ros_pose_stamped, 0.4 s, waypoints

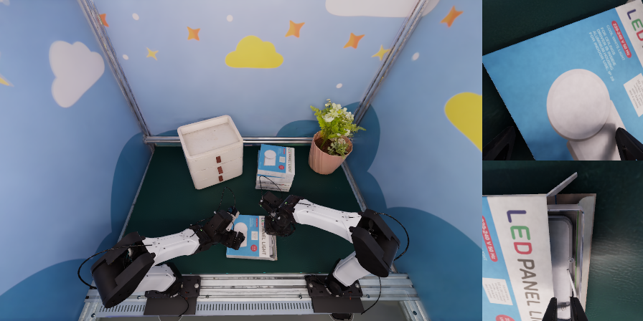R 188 -86 60, 2 12 -99, -6 -99 -12, 13. L 191 79 37, 35 -49 -80, -51 -82 27, 93. Camera -127 59 897, 65 -1 -76, 0 -100 1
right_pose: {position: {x: 0.1881, y: -0.0859, z: 0.0604}, orientation: {x: -0.998, y: 0.032, z: -0.010, w: 0.061}}
right_gripper: {position: 0.0127}
left_pose: {position: {x: 0.1911, y: 0.0788, z: 0.0369}, orientation: {x: 0.923, y: -0.224, z: 0.237, w: 0.206}}
left_gripper: {position: 0.0926}

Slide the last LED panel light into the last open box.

right_pose: {position: {x: 0.1825, y: -0.1015, z: 0.0593}, orientation: {x: -0.973, y: 0.010, z: -0.007, w: 0.233}}
right_gripper: {position: 0.0042}
left_pose: {position: {x: 0.1784, y: 0.0976, z: 0.0173}, orientation: {x: 0.937, y: -0.229, z: 0.204, w: 0.169}}
left_gripper: {position: 0.0928}
